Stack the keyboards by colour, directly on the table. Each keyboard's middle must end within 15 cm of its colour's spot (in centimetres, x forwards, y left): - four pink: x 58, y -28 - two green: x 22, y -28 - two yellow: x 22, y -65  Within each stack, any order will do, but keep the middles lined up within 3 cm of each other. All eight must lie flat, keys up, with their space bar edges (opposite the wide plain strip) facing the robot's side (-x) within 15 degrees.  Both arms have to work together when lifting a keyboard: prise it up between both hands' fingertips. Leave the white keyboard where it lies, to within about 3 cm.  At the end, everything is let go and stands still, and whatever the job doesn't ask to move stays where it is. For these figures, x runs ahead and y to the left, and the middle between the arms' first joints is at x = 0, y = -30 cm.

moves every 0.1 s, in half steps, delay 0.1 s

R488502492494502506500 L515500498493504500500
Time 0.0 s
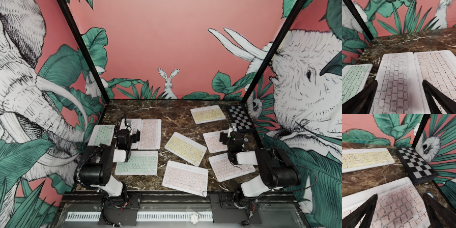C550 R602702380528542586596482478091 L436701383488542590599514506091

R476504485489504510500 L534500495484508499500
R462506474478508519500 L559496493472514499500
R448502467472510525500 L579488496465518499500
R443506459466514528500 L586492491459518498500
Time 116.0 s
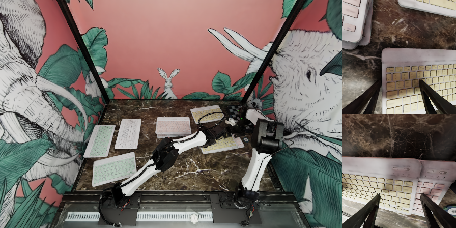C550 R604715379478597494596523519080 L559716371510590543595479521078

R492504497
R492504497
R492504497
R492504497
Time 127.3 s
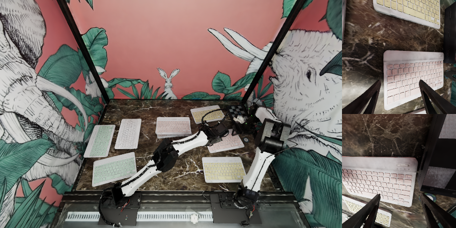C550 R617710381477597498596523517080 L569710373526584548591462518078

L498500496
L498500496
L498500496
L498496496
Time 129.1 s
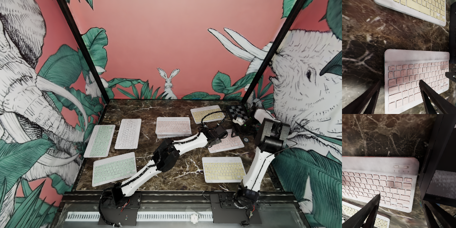C550 R617715380477597498596523517080 L569714373525584548591462518078

R486516500 L508506503
R488510504 L508504503
R490508505 L508504503
R491506506 L506510502
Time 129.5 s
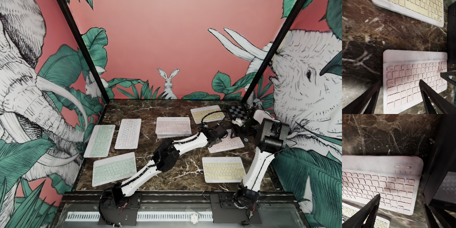C550 R616716380477597497596523518080 L570713373526583549590461518078

R492506505 L503514499
R492506505 L502518501
R492506505 L497524498498498506500
R492504505 L497522498498498506500
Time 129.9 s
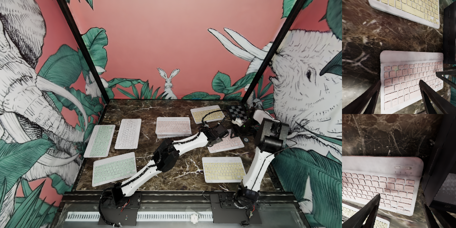C550 R616716380477597497596523518080 L571712374527583549590460517078

R492504505 L497512498
R493504503
R493504503 L496500502
R493504503 L496500502
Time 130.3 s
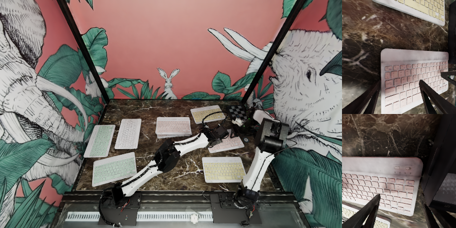C550 R616716380478597498596522517080 L571715373526583549591462518078

R493504503
R493504503
R493504503
R493504503
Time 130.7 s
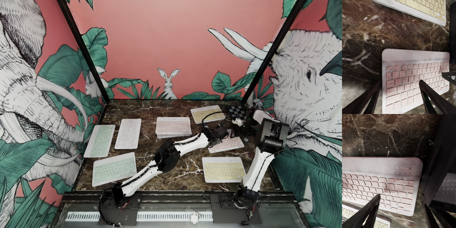C550 R616716380478597498596522516080 L570715373525584549591462518078

R493504503
R486502500500498504500 L509496501500500496500
R479500499498496506500 L518494502502502494500
R472500496497496508500 L525494502501502491500
R465500492495496511500 L531494500502502489500
R462490490496498514500 L530482498503504488500
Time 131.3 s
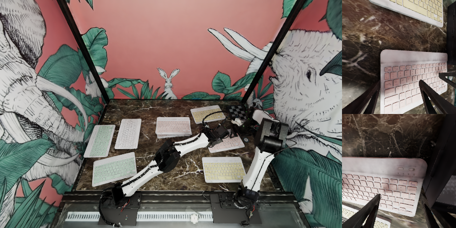C550 R615716380478598498596522517080 L572714374526583550590461518078

R458480488494498517500 L537464498504504483500
R455466485493498519500 L537456495504506483500
R451454480492498521500 L538446493502506485500
R446434473490498522500 L533446485499506487500
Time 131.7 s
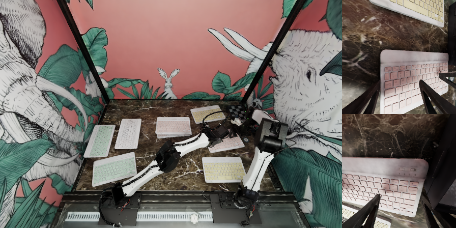C550 R614716380478598497596522518080 L571714374524584549591463519078

R445416467489498524500 L529448481496506491500
R446412470490500522500 L527448479498508489500
R448410477493500522500 L528446482500508486500
R450418482494500520500 L532426487501508479500
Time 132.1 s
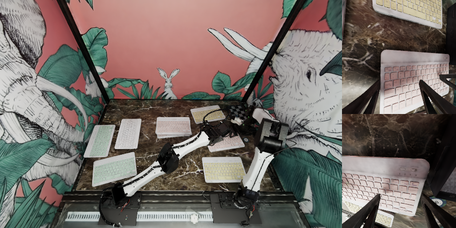C550 R613712379477597495596524517080 L570710373522585548592466519078

R454426487495502518500 L538402493506510473500
R459438486496502517500 L543402496508508469500
R454438487496502517500 L555388507513510461500
R449434487497502519500 L567376517516510453500
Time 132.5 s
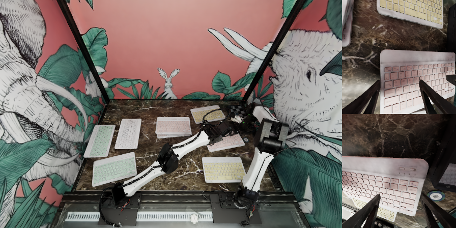C550 R612708379476597494595525517080 L569708373520586547593468520078

R443432492498502518500 L569364522518512450500
R445436489497502519500 L570370521517512451500
R439438487496502521500 L570366521520512451500
R441444481494500520500 L572374513516512453500
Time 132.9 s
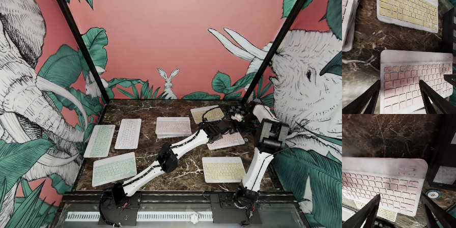C550 R611706381477597496596524516080 L568705375522585549592465519078

R443448478493500522500 L575376510516514453500
R435458490498500522500 L569378511517514451500
R429466500500500522500 L565376510517516451500
R420468503502500523500 L554378513517516451500
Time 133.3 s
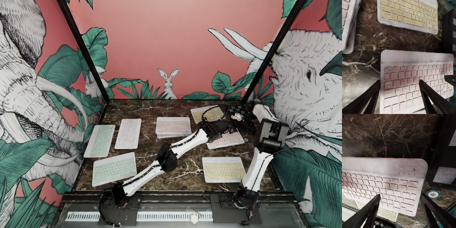C550 R611705382477597497596523515080 L568705376521584549592466519078

R411468502499502523500 L545380512517518451500
R403470500497502527500 L536392511516520453500
R396470495494502527500 L528434504511522460500
R391472497493502529500 L523456498509526463500
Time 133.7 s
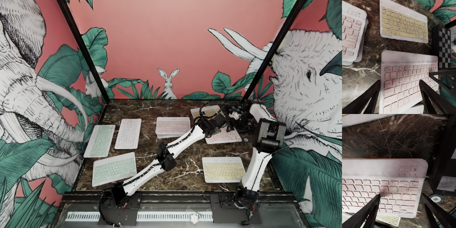C550 R607705385478598500596522514080 L564696381524582552591462518078

R387472499493504529500 L518454497511528460500
R379474501492504531500 L511450502514530456500
R370474503493504533500 L500448507516532453500
R359474502492504535500 L486446517518536450500
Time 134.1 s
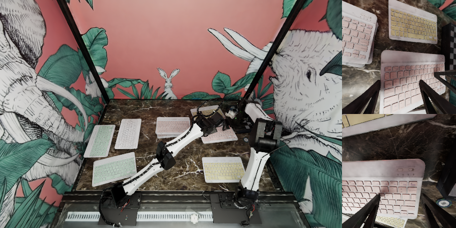C550 R601706388479598501597521512080 L558698381517585549593469520078

R346474504489504536500 L471442527521538445500
R358474495488500537500 L482438529522540440500
R344472491486500541500 L463436540524544437500
R359470476483498541500 L472432544526544433500
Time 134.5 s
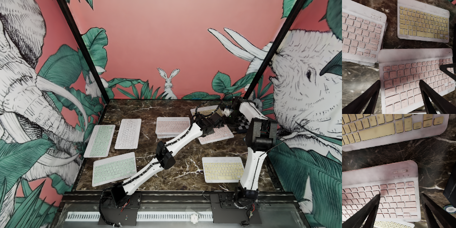C550 R594706393480598506598519509080 L553700380511588546595477522078

R340470476481498545500 L450430556527546432500
R348472467479496544500 L454428561529546428500
R358474459476494544500 L459426561530546427500
R367476448474492545500 L463424566532546423500
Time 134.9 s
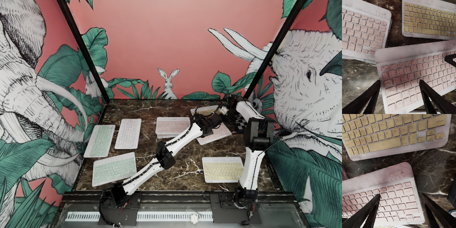C550 R590705398481598510598518507081 L551701379507590544596482523079

R369476445472492544500 L462422571533546422500
R342474447471492546500 L435424580532550423500
R342474447471492546500 L435424580532550423500
R347476443471490546500 L435424580533550422500
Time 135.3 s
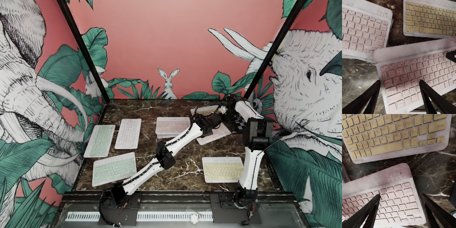C550 R588705399481598512598518506081 L550701378506590543596483523079

R359478431468490546500 L440422583534548420500
R366480424465490547500 L445420586534548417500
R369480423465490547500 L445420586537548417500
R369480423465490547500 L445420586536548418500
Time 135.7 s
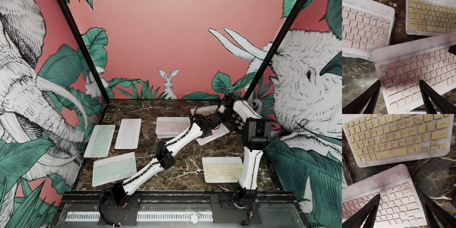C550 R586705401481597514598518506081 L550702377504591542596485523079

R367480422465490547500 L444420588537548417500
R367480422465490547500 L444420588537548417500
R367480422465490547500 L444420588537548417500
R367480422464488546500 L444420588537548417500
R367480422464488546500 L444418588537548417500
R367480422464488546500 L444418588537548417500
R368480421464488546500 L443418589537548417500
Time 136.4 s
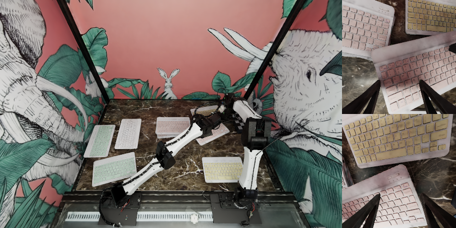C550 R586704402481597514598518506081 L550702377505591541596485523079

R500500500500500500500 L500500500500500500500
hold
R494500498 L506498499
R497496501 L508498498
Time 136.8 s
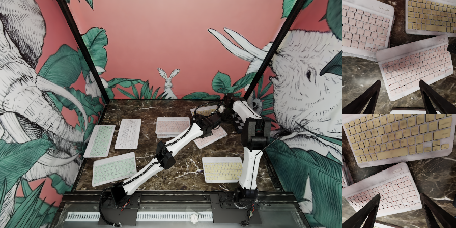C550 R585705401481597514598518506080 L550702377505591541596484523078

R503494502 L508498498
R508494503 L507496500
R508494503 L508496498
R508494503 L507496497
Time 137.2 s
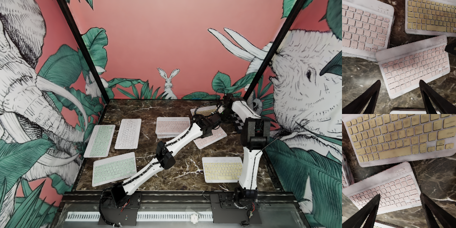C550 R584705401480597513598519507080 L550702377505591541596484523078

R505494503 L504496498
R505494503 L503498499
R502494504 L501498498
R501494503 L500498500
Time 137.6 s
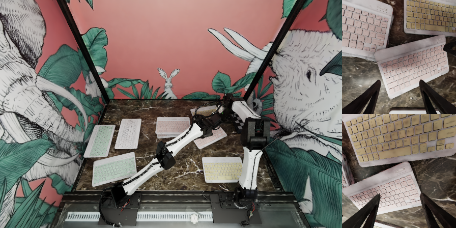C550 R584705401480597513598519507080 L551702377506591542596484522078

R501496503
hold
hold
R503500499500496500500 L505494503
R504502500500492500500 L512492508
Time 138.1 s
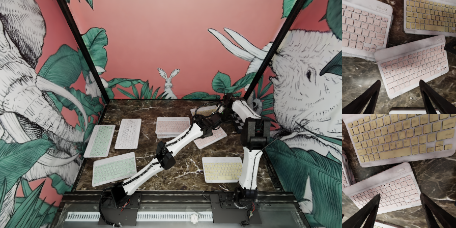C550 R584705401480597514598519507080 L551702377506591542596484522078

R507504497497484501500 L510490506
R509508496496476502500 L513464509504500493500
R512514493494470501500 L502454501506500490500
R510516488493470500500 L483460489504500493500
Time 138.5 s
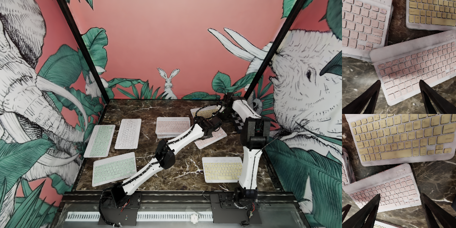C550 R585704402479597512597520513080 L551707377504592540596486522078

R506512487494476501500 L483468489
R502508489496482500500 L489470495505500492500
R504508490494480501500 L521464518508496477500
R506510490494476501500 L509488513495492478500
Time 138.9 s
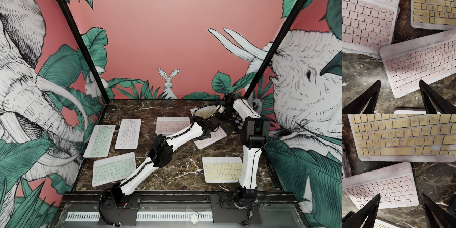C550 R586705401478597508596520522080 L548704375504592539597486522078

R509514489494472501500 L495502504483486475500
R510516485492470502500 L487504506476480471500
R507512485494476501500 L485494509479480473500
R506512487494478501500 L491486511481480471500
